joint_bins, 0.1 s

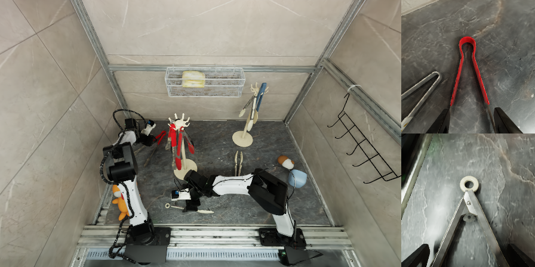R joints 64 119 72 -11 -24 -31, 149 155 23, -15 61 -78, 98 22 -2, 86. L joints 17 125 94 -30 28 39, 522 379 66, 54 -33 -78, -50 -87 2, 49. Camera -114 72 885, 64 0 -77, 1 -100 1

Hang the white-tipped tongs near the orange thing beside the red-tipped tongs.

128 130 128 130 128 128 236 128 128 128 128 128 128 135
